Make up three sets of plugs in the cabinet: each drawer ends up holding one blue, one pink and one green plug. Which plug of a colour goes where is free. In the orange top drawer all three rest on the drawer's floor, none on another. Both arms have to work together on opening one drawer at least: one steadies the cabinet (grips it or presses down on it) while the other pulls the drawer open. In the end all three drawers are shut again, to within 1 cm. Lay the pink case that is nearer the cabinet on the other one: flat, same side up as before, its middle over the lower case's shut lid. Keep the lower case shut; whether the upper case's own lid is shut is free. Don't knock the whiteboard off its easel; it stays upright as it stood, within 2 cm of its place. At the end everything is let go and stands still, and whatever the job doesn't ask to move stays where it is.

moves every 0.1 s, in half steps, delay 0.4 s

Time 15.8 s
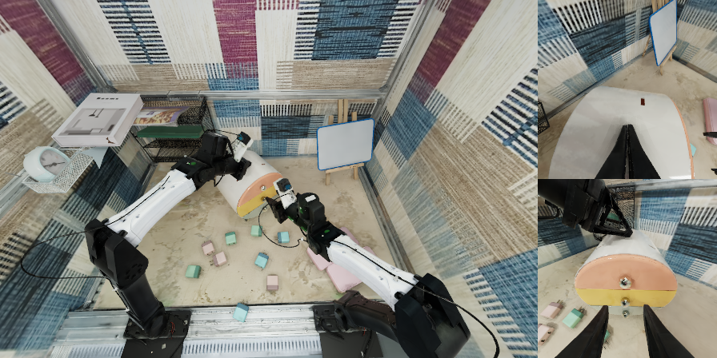C550 R502645352439526575577500564046 L482634380553558562576501434000

R465510550 L494546489486498508500
R472512539 L492546490486498508500
R484504525 L494546489484498508500
R491500516503504501500 L494546489484498508500
R496496512 L495544491484498508500
R497496510 L495542491486498508500
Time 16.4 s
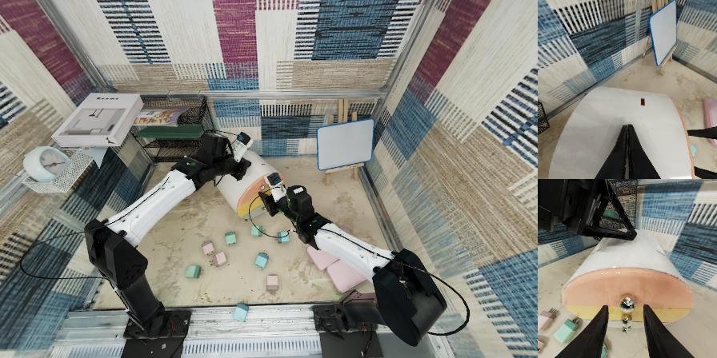C550 R494648360439527574577500564046 L482634380553557562576501434000

R499500509501502502469 L495542491486498508500
R498502507500502500469 L495542491486498508500
R498504507500502500484 L495544491486498508500
R498504505498500501493 L495542491486498508500
R498504505498500501493 L495544491486498508500
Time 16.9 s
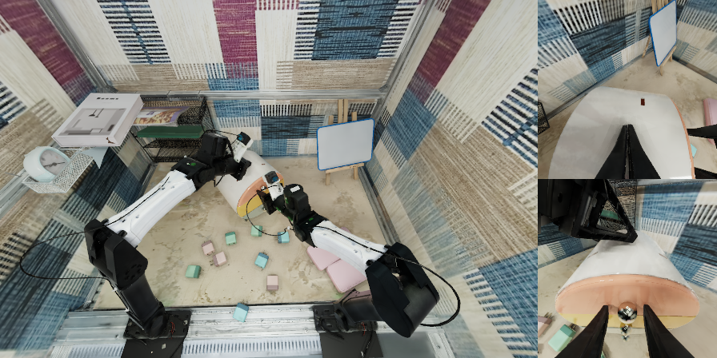C550 R493648362439527575577499563039 L482634380553557562576501434000

R498504505498500501493 L495544491486498508500
R501514497497500499490 L495544491486498508500
R506524489495500498490 L495544491486498508500
R524532463492498495490 L495544491484498508500
R543540439489496494490 L495546491484498508500
R562542414486496492490 L495544491486498508500
R569542405488496492490 L495542491486498508500
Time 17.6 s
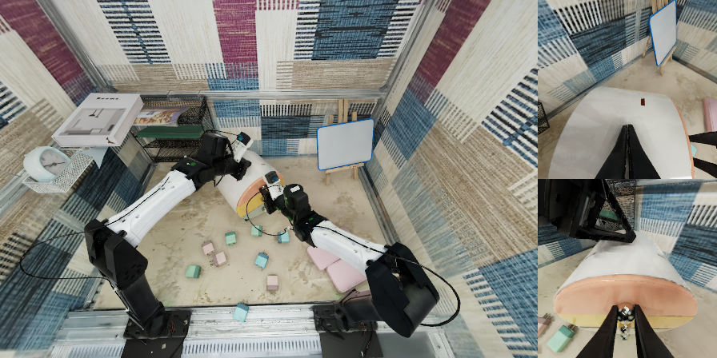C550 R493648362440526575578499563023 L482634380553557562576501434000

R568540408488496492490 L495544491486498508500
R565540411488496492490 L493544492486498508500
R551536427488496492490 L495544491486498508500
R541532439491496493490 L495544491486498508500
R526530460492496495490 L495544491484498508500
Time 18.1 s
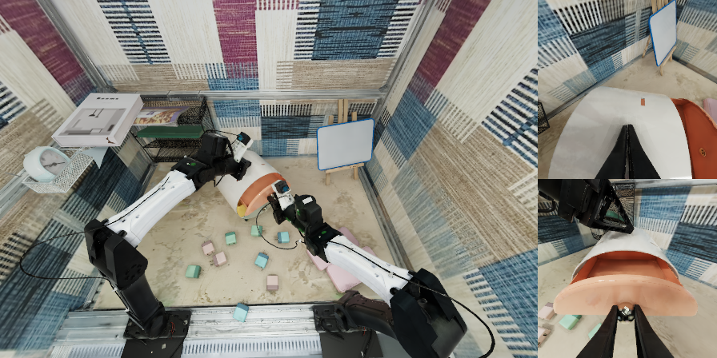C550 R502648351440526576578499562023 L482634380553557562576501434000

R515528473493496494490 L495546491484498508500
R507520485494496496490 L495544491486498508500
R503512490497498499490 L495542491486498508500
R503506492 L495544491486498508500
R503500497501500502490 L495544491486498508500
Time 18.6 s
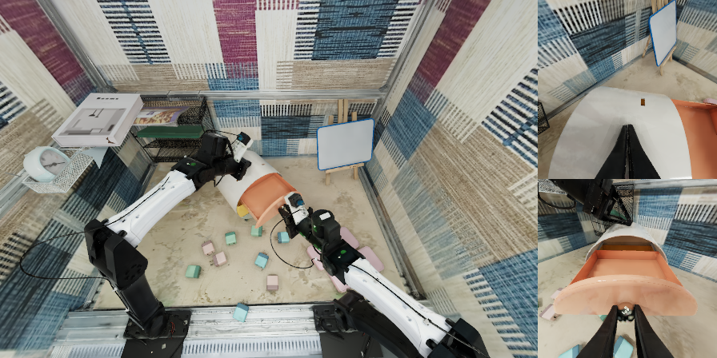C550 R511648340440527576578499562023 L482634380553557562575501434000

R506518489495498498523 L493534488483498511500
R508536482489496494523 L489526483479500512500
R525534465483502496516 L487492482479500512500
R540534448476510498500 L487464482482502513500
R532556428459522505500 L458458456491504521500
R517588416442530509500 L426452430501504525500
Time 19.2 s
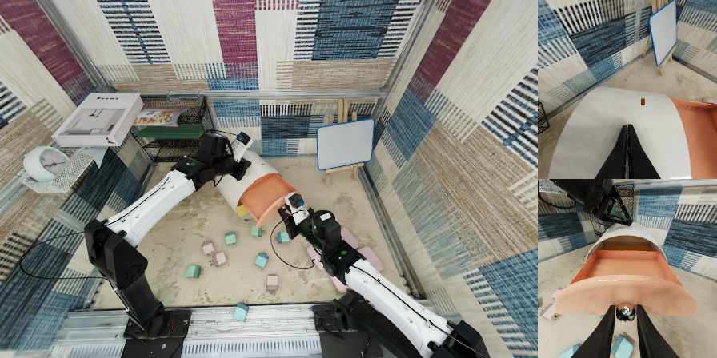C550 R511648340440527576578499562037 L481634380553558562575501434000

R485616405428526497517 L389462393508506527500
R479620405423524484517 L367452371514506525500
R468594410431518466509 L363456364516504520500
R460560417440512454500 L372460371518502514500
R445536435455510449500 L383488373514498508500
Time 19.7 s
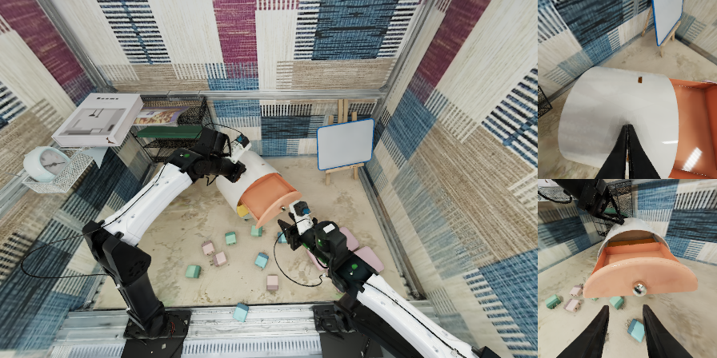C550 R511648328441533573580513559049 L474635371545573551574501433000

R439532453464508445500 L392510374508494503500
R433538483474514450500 L400526378505484496500
R428542508483520455500 L406532382503478490500
R428554536491526465500 L417542388502468482500
R426560554496530472500 L425548394502460478500
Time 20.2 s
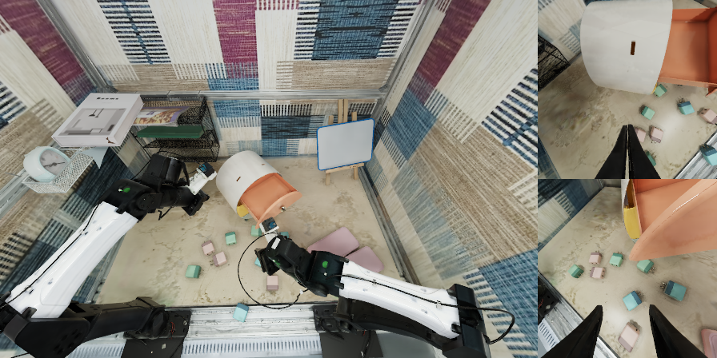C550 R493659309450569552582518554061 L446637340533580550574510434000

R433566571501532480500 L449534423507464478500
R435570582505536485500 L470514454512472481500
R457574583506534489500 L494486489515486484500
R471576582506532489500 L504478509513494489500
R495550555505522492500 L508472516514500491500
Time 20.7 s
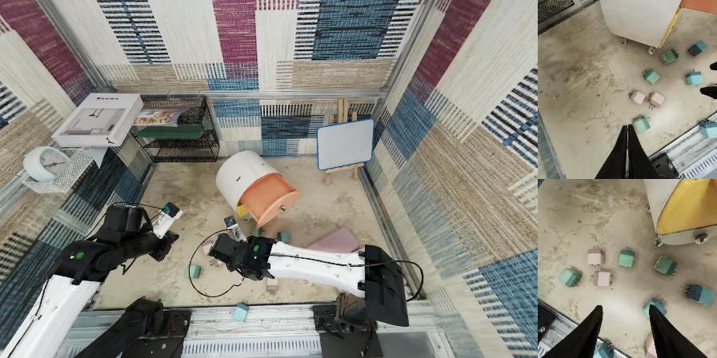C550 R470668313470583548589506545061 L424652313524583551587505451000

R508524533506514493500 L509470518514500492500
R516502515504508494500 L509470518515500494500
R516498509504506494500 L509470518515500494500
R516500509504504494500 L507470519515500494500
R517502506503504492500 L506472517516502496500
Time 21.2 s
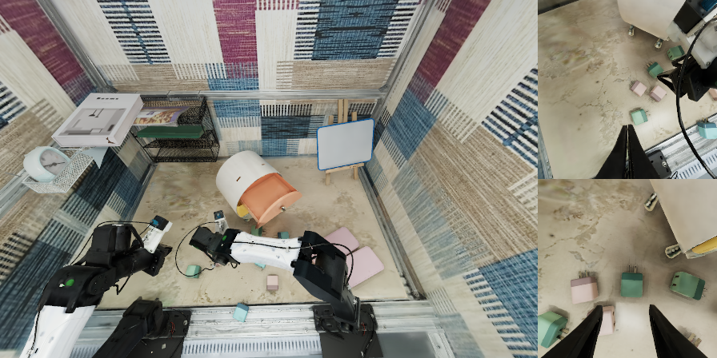C550 R459682326483583552595501530061 L421655307523581553592500460000

R517504504502504493500 L505474513512502498500
R516504502500502494500 L504480509510502498500
R513504501 L500486506
R509504501 L499496503
R506504498
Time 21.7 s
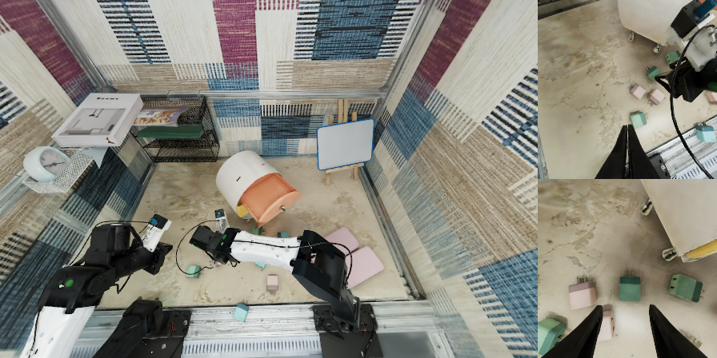C550 R459681327484582554596501528061 L421653309524579556592499461000

R504502499
hold
hold
R501522504
R498544507499498498500
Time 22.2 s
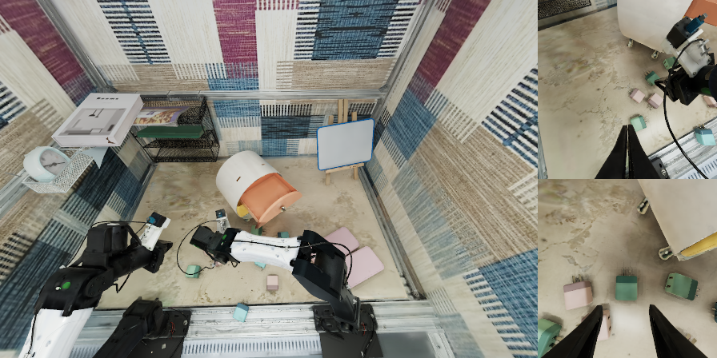C550 R461682327486583554596499527061 L422651310526577559592500460000

R495572515
R489594521497498497500
R486594520
R487582518
R486556509497494503500
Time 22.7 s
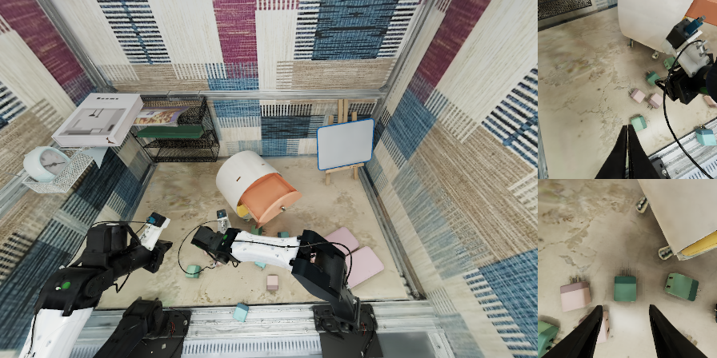C550 R461684328486583555596499527061 L422651310526577559592500460000

R485540506497494503500
R484524504497496503500
R487518501497498503500
R486508503500498504500
R487506505500500504500
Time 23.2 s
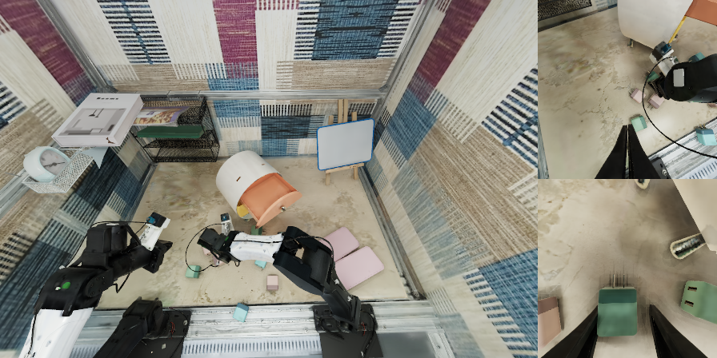C550 R462698332489583554597496525061 L422651310526577559592500460000

R487506505500500504467
R488506502500500504467
R488506502499500503483
R488506502499500503489
R488506502499500503489
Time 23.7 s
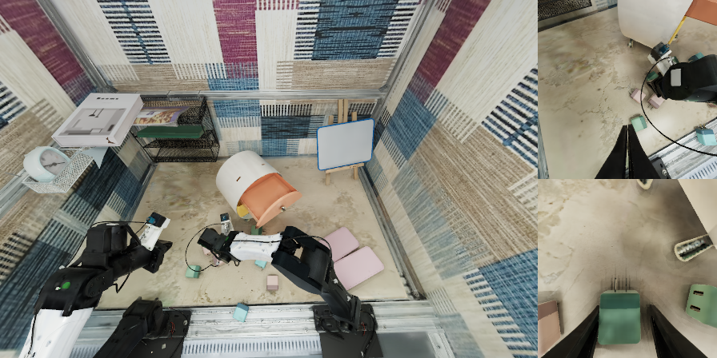C550 R461698333489583555597497525061 L422651310526577559592500460000

R490506502499500503489
R503506490495498498490
R513506478491496493490
R514468469493496494490
R517430461495498493490
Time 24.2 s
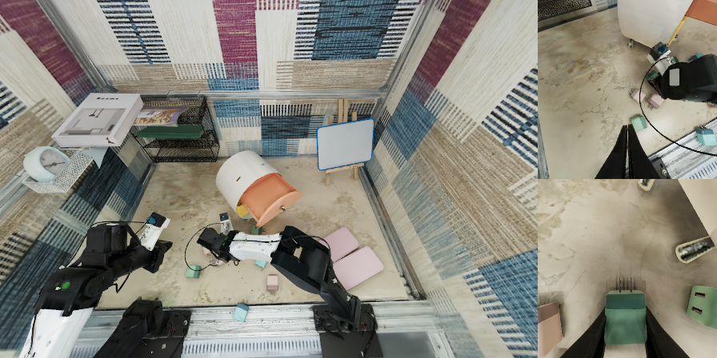C550 R460698333488583555597497525041 L422651310526577559592500460000

R510378453494492502490
R498330449494484513490
R496290461497478527490 L496514517491478499500
R506280472501472530490 L491526533482458498500
R528292477504466526490 L501554547471432496540
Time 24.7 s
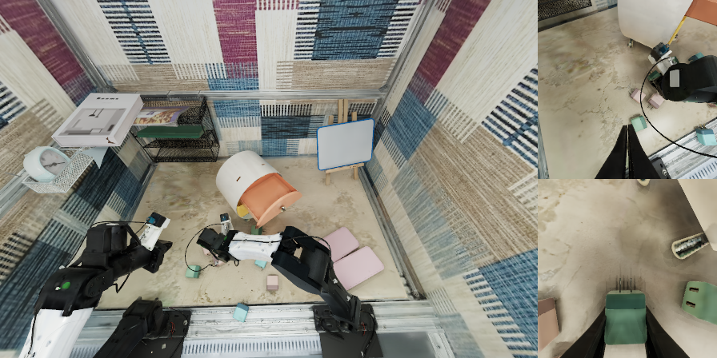C550 R462697331492584553596493526041 L422651310526577559592500460000

R542306482506460521490 L506574560465410498540
R564320495510452515490 L518582557475396503540
R579326506518448513490 L522582552488388509524
R601356534522448502490 L529574538509392514517
R611384554524448491490 L532568528525394516505
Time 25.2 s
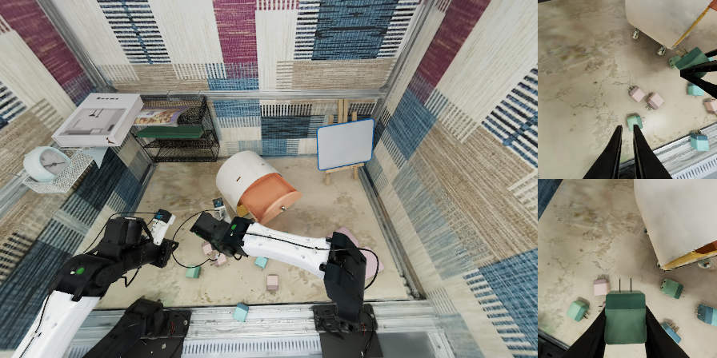C550 R461660326470580552592510537041 L424657312519584551596494473026

R616450580513460478490 L532560516537410514500
R613502590502468467490 L526554507542424514500
R599542580491478465490 L505532502534446511500
R581564572483486466490 L489518500523464509500
R543546535485486478490 L475506503515478507500
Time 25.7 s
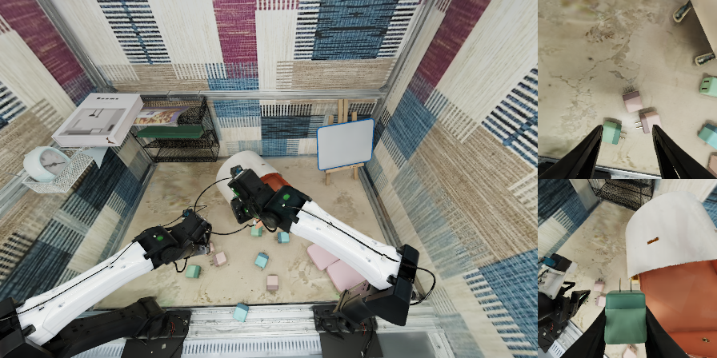C550 R480632338456573553583509556041 L437674318489591541597502523062

R511518502492486490490 L475504501511488511500
R493488481498484501490 L474504499507492512500
R488478481502488506490 L474506499505494513500
R489476483502490506490 L474506499505496513500
R490476485502490506490 L475506497504498516500
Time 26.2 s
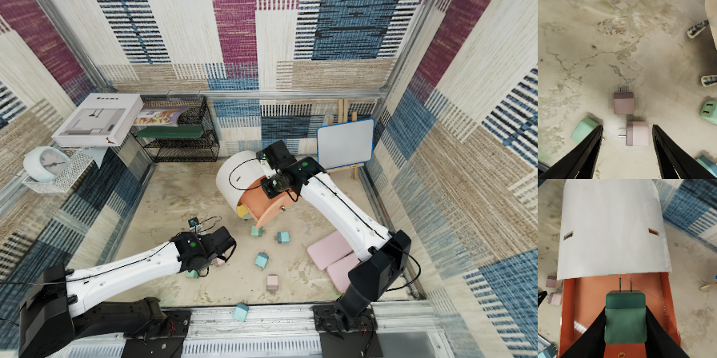C550 R500640358472583548583496556041 L442679317477586547589499546062

R492478486502492506490 L478506498503498514500
R496480489504494505490 L484504498502498510500
R499484492 L490504497500500506500
R500490496 L494504496
L496502495
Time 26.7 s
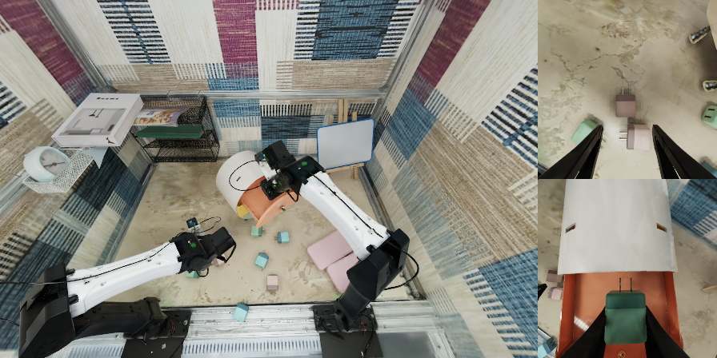C550 R500641356471585544580496560041 L441679318475584548588499548062

R501506502 L499502496
R501508502
R501506502
R501508502
R501508502
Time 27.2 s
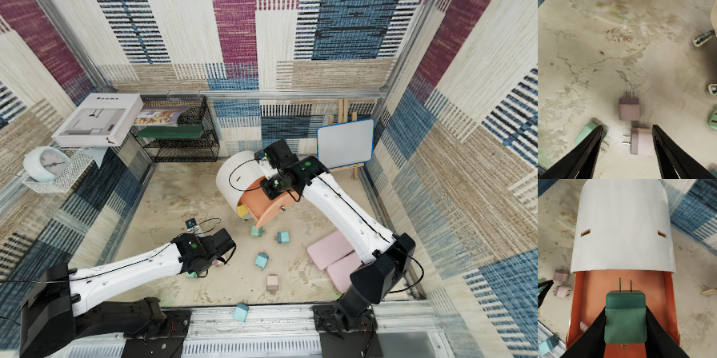C550 R499638355468583545579497562041 L439680318472582549587501549062

R501506502
R499506503
R499504503
R499504503
R499504503
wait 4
R498512505501502502490 L505520509499502498500
R493522509503502503490 L509540518500504496500
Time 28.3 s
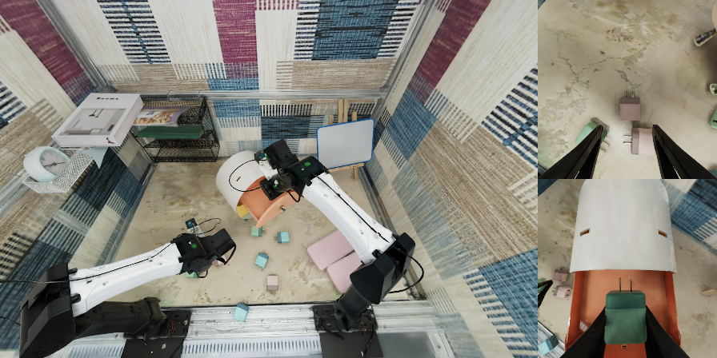C550 R499638355468583545579497562041 L439680318471582549587501549062

R487538516 L506570528500504494500
R480542525 L506588538501502491500
R473538532504504505490 L506578538503502490500
R469542537503504503490 L510562537505502490500
R500500500500500500490 L500500500500500500500
R500500500 L500500500
R505488496 L503482497
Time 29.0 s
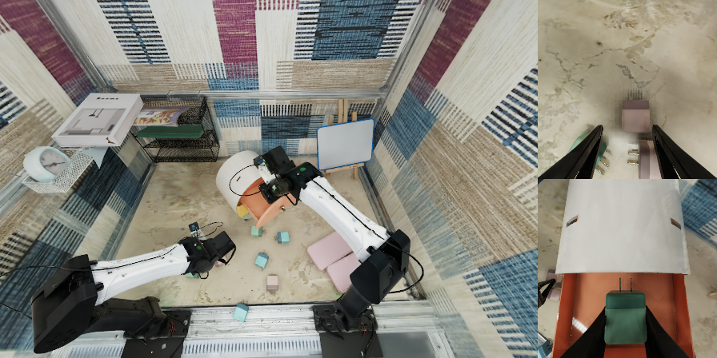C550 R498645356468583545579497562041 L436692319469583546588506548062

R504488499 L504484505
R504488499 L505484509503498497500
R504488499 L507484508505498496500
R504488499 L507484508505498496500
R504488499 L508484510505498496500
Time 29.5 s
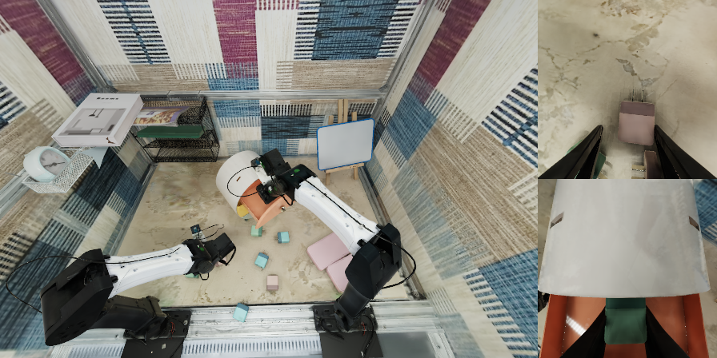C550 R496650359468584544579497562041 L435696318468584544588509546062

R504488499 L508486510504498494500
R504488499 L507488508505498496500
R504488499 L502494506
R504488499
R502488499
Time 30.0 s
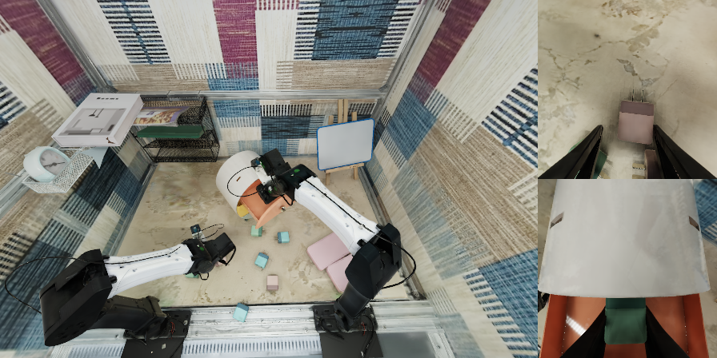C550 R496650359468584544579497562041 L435695318468584544588509547062

R500490500
R501492502
R501496502
hold
hold
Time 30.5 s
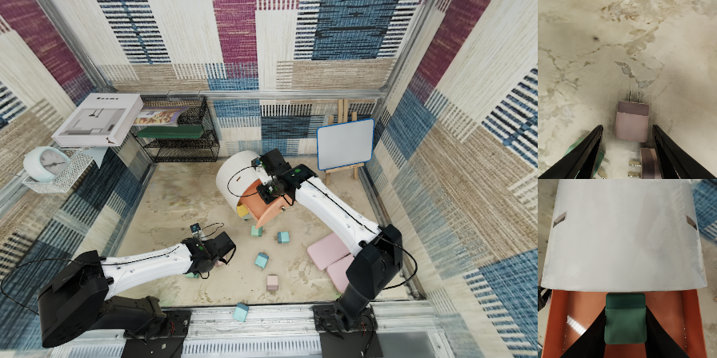C550 R496649358468584544579497562041 L436694319469584545588507547062

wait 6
R495506508501500502490 L507510506497504493500
R489512515503502503490 L512522510492508486500
R482524520 L510532515488512479500
R476538526501502502490 L506542515483516477500
R478548526 L501538504485516482500
R480558520494502496490 L506528498489514487500
R486550514492502497490 L511518494493512492500
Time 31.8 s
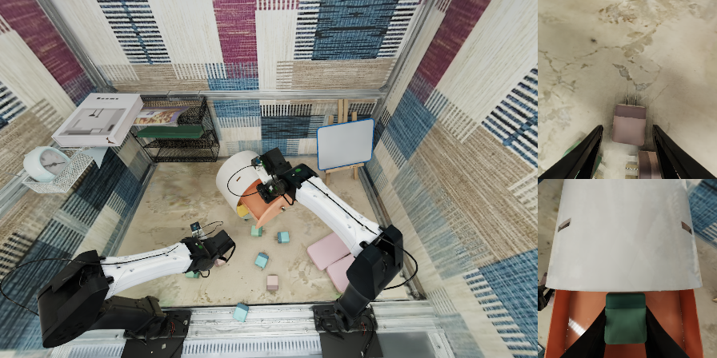C550 R496648359467583546579497562041 L436694321471584546588505547062

R489540506492500497490 L508510493493508494500
R491530504495500498514 L503510492494506496467
R491528504495500498510 L503508490495504498467
R497526497492500497507 L503508490495502498482
R502526489490500495500 L503508490495502498489
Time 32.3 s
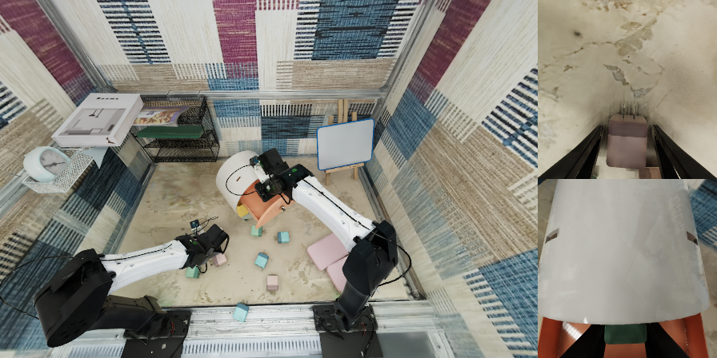C550 R494650362467582547579497561041 L435698323478588543590501544062

R514500475490500495500 L499486481494502500489
R526472462490498497500 L498462473491502504489
R537440452494496502500 L510416475493512505490
R545416444498492505500 L523382483497522508490
R568410442503488514500 L545358500499544513490
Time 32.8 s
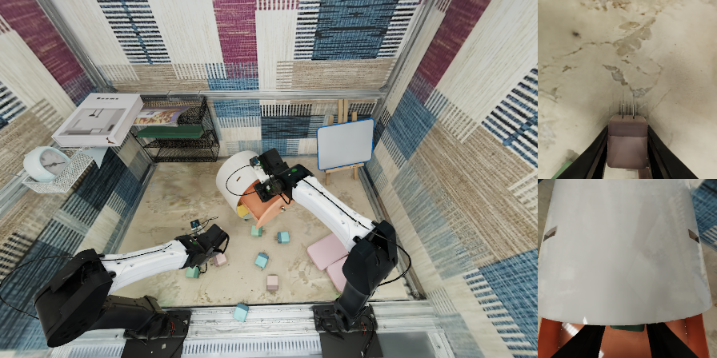C550 R494650361468583546579497561051 L435698323478588543590501543041

R587418443505484519500 L556354511500562522490
R605430434512474521511 L569360512492580524490
R609444426519462523511 L580364508488592524490
R598492426527444515506 L595376507480602520490
R586530433535428508500 L607390504473610519490
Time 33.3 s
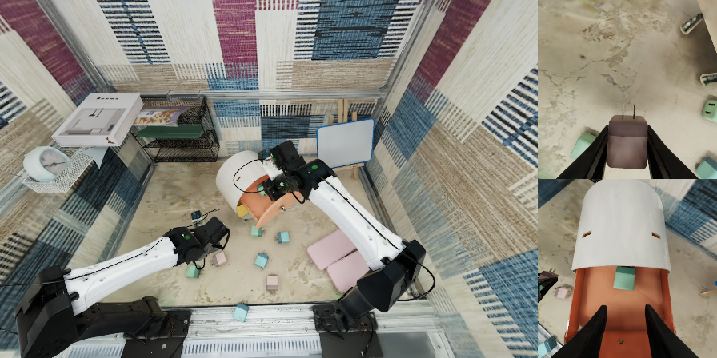C550 R504634354463579549579498562051 L443678324484587547595500531041

R549602460527416503500 L621414508468616510490
R518644485522408500500 L629432508465620503490
R480674499510404505500 L633462518463618488490
R466682500505406509500 L635482528464616477490
R447674490504410516500 L608508530469594475490
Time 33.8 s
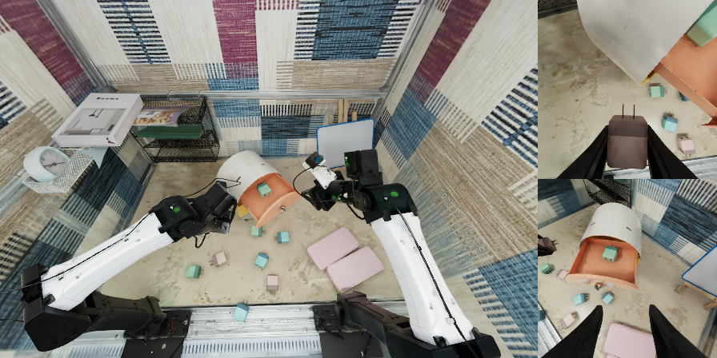C550 R533624342449565556569493572061 L462646331506587549597506477041

R438670477499414520500 L586522529476574475490
R427656459496422523500 L550522502481550484490
R422646448490428523500 L532506490488532485490
R440600448489448521500 L521498481491522488490
R460562457489466517500 L518494485494514489490
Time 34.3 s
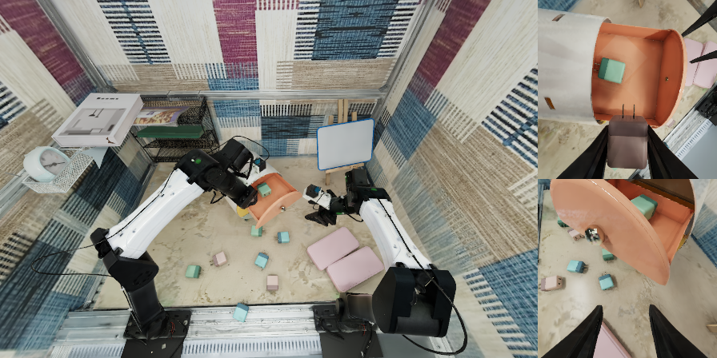C550 R533659342429566524526494596061 L485638343535591523567493427041

R477526468490484514500 L517494489496510491490
R483512472490492512500 L517494494496508491490
R485510472485496512500 L513496495497506493490
R485512472483496513500 L510498498498504494490
R487512471483498513500 L506502500
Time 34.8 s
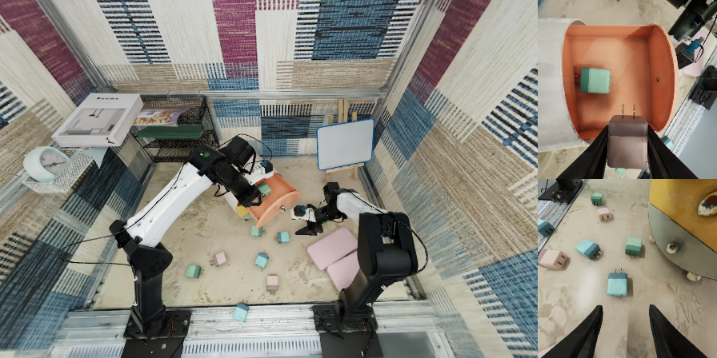C550 R524681338422563495491496600061 L489640343540591512556486418041

R487512471481498512500 L505504502
R487512473482498509500 L501504504
R491508478486498508500 L501504504
R496502484491500504500 L501502504
R499500492
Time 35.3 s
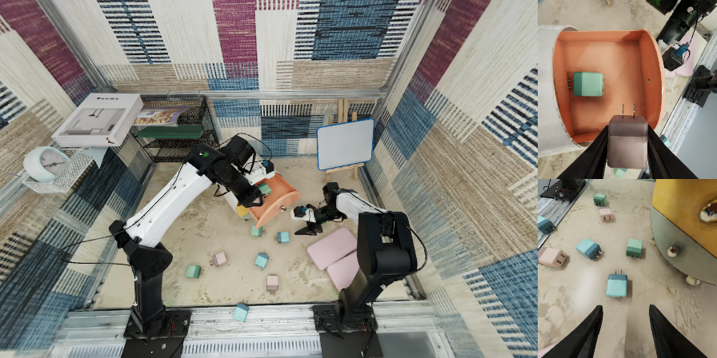C550 R523681338421561495489494599061 L490639342544589509552483416041

hold
hold
hold
R494508502500506500500 L506510511504496500490
R486516503502510499500 L516518520506492500490
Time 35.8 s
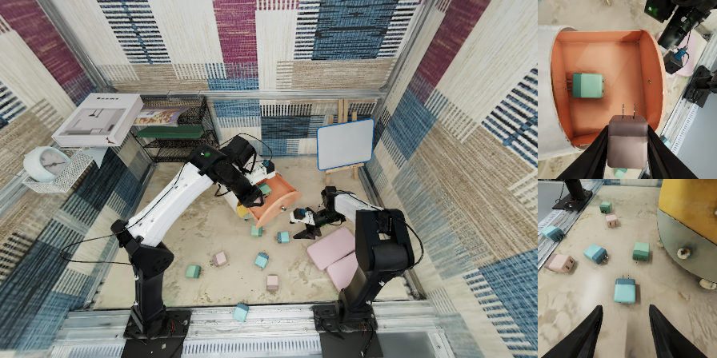C550 R522682335419558490488500599061 L491639342544589509552483416041

R475528503504512499500 L521538522506492500490
R468530512508510499500 L520554520504492500490
R467532521512508498500 L517560511504494500490
R470536528514508497500 L516550502506496500490
R474540527512508498500 L513522499509498496490
R478546526509506495500 L508498499511498496490
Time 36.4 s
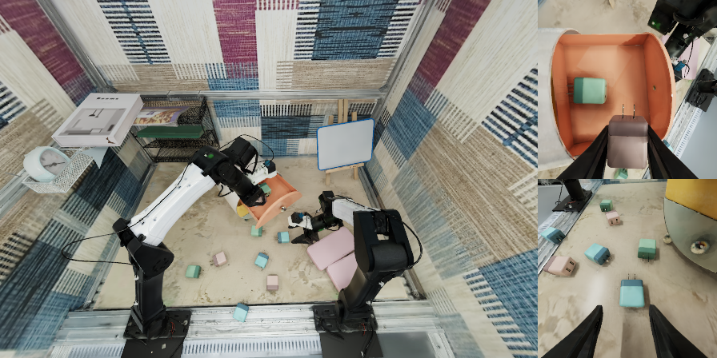C550 R520687331419557489490506599061 L492643345544589510554483417041

R481544522509506495500 L504496499507498497490
R484540519506504493500 L500496494504500499490
R492528518506504493500 L498494488500502500514
R497518520506504493500 L497492486500502500510
R501508519509504495500 L490482485499500503507
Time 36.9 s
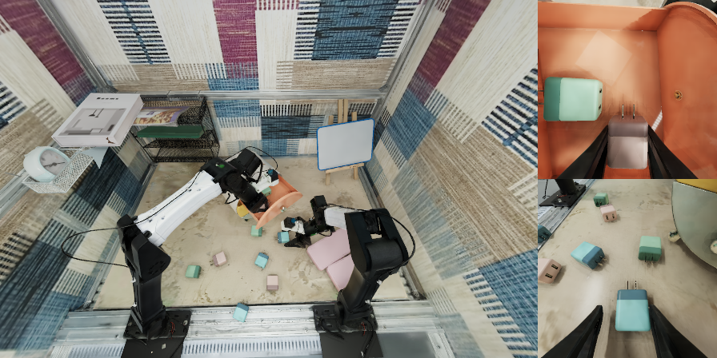C550 R514693331419557491492504600061 L494653345543590510555483418041

R500504517509502496500 L485472482498498505500
R501504515510502498468 L477442483498498505500
R499502513510500498468 L469418486
R504500509505500496482 L433424476501492508500
R510500503500500494489 L397446460500484511500
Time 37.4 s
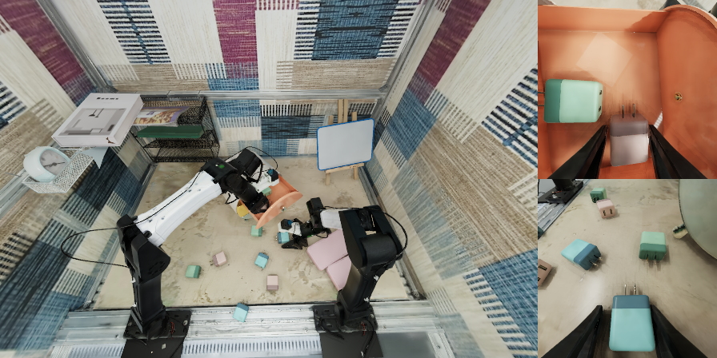C550 R511697331419557491492505600061 L494653345543589511555483418051

R523470504498500494489 L357468439502476512500
R539440507499500496489 L339452431516472502500
R570408516499516485490 L371442438522478496500
R597386519499530475490 L413446456522484491500
R616370513494552462490 L462472485515492494500
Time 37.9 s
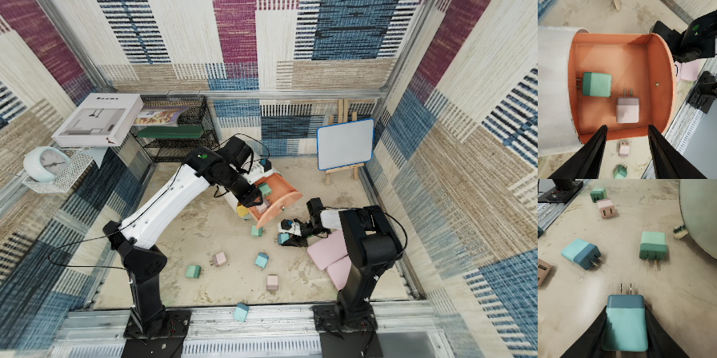C550 R512697330419557490492506600041 L486640343543589514558485420051

R625366508487568449490 L485504499504494500500
R619356508483584444490 L493514505
R611346511482594443490 L493510505
R593338518485600448490 L493510503
R579334523486606452490 L493508503
